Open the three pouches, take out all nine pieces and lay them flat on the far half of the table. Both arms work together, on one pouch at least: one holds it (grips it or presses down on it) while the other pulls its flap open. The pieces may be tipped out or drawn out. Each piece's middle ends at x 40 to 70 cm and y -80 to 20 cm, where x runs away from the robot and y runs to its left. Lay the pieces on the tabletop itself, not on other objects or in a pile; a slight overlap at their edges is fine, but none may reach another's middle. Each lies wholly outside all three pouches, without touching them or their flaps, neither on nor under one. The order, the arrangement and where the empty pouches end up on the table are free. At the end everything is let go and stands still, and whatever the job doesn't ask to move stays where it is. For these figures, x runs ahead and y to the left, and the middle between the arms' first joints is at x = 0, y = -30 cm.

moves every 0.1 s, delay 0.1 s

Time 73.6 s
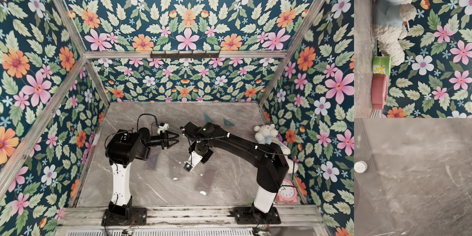C551 R526694340496600502422495562044 L502694368599500512500400503051

R514486480499489498500
R514487482499490498500
R513487482499491498500
R513487483498491498500
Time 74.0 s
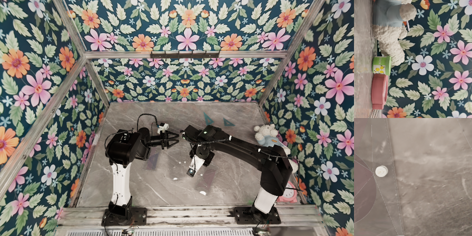C551 R527694336497600501416497554044 L502694368599500512500400503051

R513487483498491497500
R513488484498492497500
R513488486499494498500
R513488488499496499500
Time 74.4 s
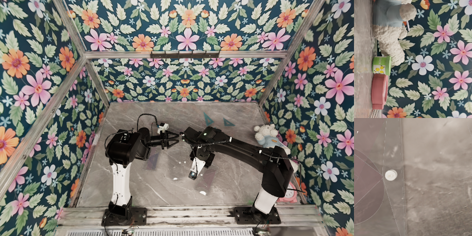C551 R527694334499600501412499548044 L502694368599500512500400503051

R512488490499497499500
R511488491499497499500
R510489491499497499500
R510489491
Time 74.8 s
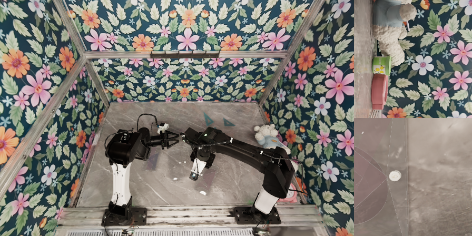C551 R528693333499600501412499547044 L502694368599500512500400503051

R509490492
R507494495
R504499497
R501501499
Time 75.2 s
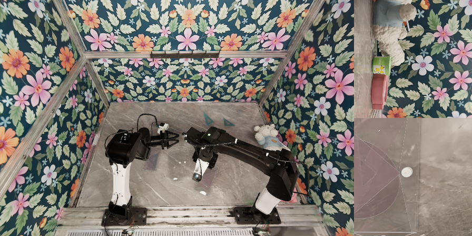C551 R530690331499600500411499545044 L502694368599500512500400503051

hold
hold
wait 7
R499512500
R499524500500501500500
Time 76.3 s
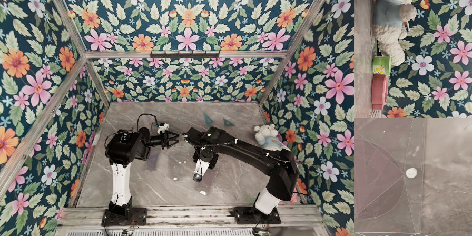C551 R530690331500600500411500545044 L502694368599500512500400503051

R500537500
R498543501500502501500
R496545503501502502500
R494547504501502502500
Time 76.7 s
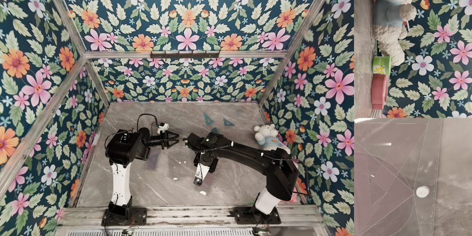C551 R532701329502600498411502545044 L502694368599500512500400503051

R493547505502503503500
R492536506502503503500
R492526506502502503500
R492518506502502504500
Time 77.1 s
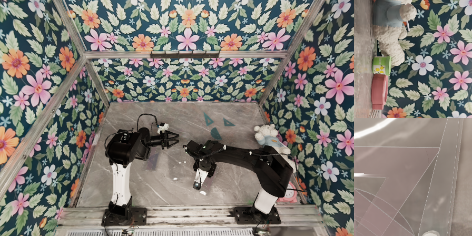C551 R532714329502600498411503546044 L502694368599500512500400503051

R495517504502502503500
R498518501
R498517501
R498514501
